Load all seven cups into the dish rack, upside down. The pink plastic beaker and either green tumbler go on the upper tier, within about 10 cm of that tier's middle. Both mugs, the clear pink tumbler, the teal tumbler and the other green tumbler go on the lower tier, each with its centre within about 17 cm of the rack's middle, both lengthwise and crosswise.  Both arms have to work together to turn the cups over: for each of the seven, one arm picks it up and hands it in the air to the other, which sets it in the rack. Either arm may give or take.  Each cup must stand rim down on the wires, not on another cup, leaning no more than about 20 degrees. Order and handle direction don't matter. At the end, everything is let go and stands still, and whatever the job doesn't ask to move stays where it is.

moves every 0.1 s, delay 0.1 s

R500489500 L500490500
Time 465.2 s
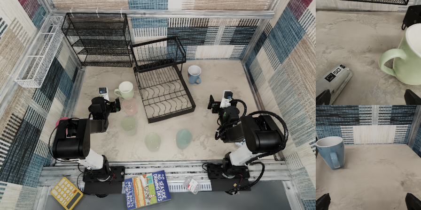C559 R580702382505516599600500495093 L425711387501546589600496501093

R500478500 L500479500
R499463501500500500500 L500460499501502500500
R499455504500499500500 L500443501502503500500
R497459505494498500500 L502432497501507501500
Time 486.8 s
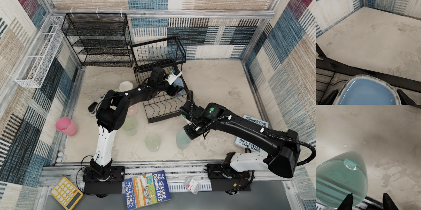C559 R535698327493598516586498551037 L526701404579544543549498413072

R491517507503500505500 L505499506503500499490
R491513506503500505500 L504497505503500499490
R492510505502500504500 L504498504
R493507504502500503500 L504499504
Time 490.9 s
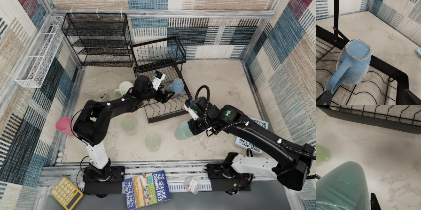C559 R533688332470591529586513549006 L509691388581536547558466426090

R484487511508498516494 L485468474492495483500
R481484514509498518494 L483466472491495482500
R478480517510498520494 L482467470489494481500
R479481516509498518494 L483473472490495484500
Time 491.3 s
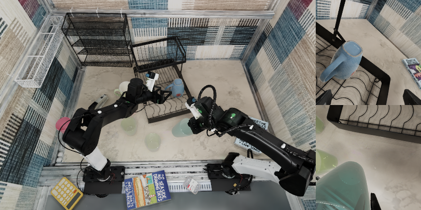C559 R531687334459585534585521549006 L504684381582530549557451435090

R478480516510497520494 L483469471490495483500
R477478518511497521494 L482468470489495482500
R479480516511498520494 L483476472489496485500
R478476517512497521494 L482475470488495484500
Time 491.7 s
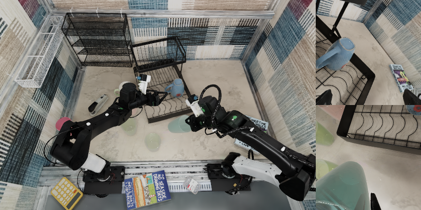C559 R528687338449577539582529550006 L498676373583524551553436444090

R476473518513497523494 L480478468485495483500
R479473517512497520494 L482487471486496486500
R478471517512498522494 L480485470484496485500
R477468517513498524494 L479486468482495484500
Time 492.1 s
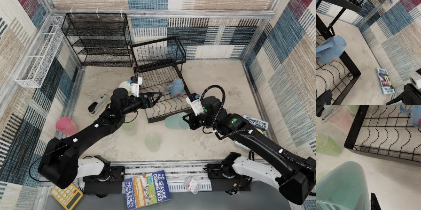C559 R525685342438565544577537553006 L492667364583516554544423455090

R481470514512498521494 L483492473484496487500
R481467515512498523494 L483490472483496486500
R481462516514498525494 L482492473481495485500
R481461517515498528494 L480495471477494483500
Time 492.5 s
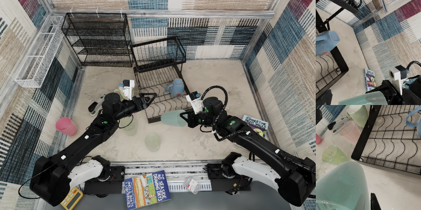C559 R522684346430553548571544555006 L487662356583512555534412468090

R481459515516498529494 L480493471477494482500
R481454515516498530494 L484496478476493482500
R482451514517497531494 L487502483474493482500
R483450514517497531494 L493507489473493482500
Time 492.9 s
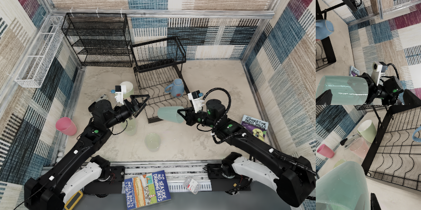C559 R518681350422533552561553558006 L482656348581507558519403486090

R485449513517498530494 L497508492473493482500
R486447511516498526494 L502509497478495485500
R488446509515498522494 L502508501483495488500
R490448507513498518494 L502507504488496491500
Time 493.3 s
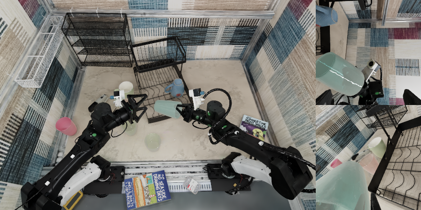C559 R515677354418517554552559562006 L482656347579509560506400506090

R492455505511498514494 L503505503491497493500
R493459505510498512494 L503502502494497494500
R493459505509498511494 L503499501496498494500
R493459506510498511494 L503496501497498494500
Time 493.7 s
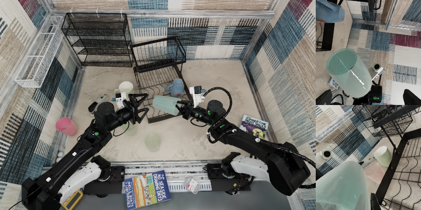C559 R513673356417509555548560564006 L483659348578512562502402517090

R493459505509498511494 L503495502498498493500
R494462504509499510494 L503495501498498494500
R495465502509499509494 L501494500500499495500
R497468502508499508494 L500493499501499496500
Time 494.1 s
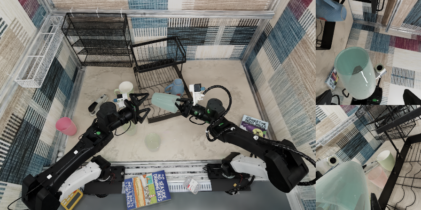C559 R512670357416504554545561565006 L485660349577513562499402522090

R498470502508499507494 L499493499502499496500
R497471502507499507494 L499494499502499497500
R497471501508499507494 L500494498502500497500
R498473501507499506494 L500496498
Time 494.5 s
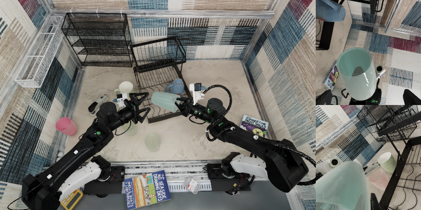C559 R512667358416501554544560566006 L484659349577511563497402521090

R499482500505499505494 L500497498
R499491499503499503494 L499499498
R499497499 L500501498
L500503499
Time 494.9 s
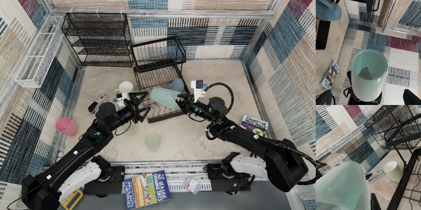C559 R511661358416494553540559570006 L484657349577509563495402520090

R500503500 L500503500
R500504500
R500504500
R501504501
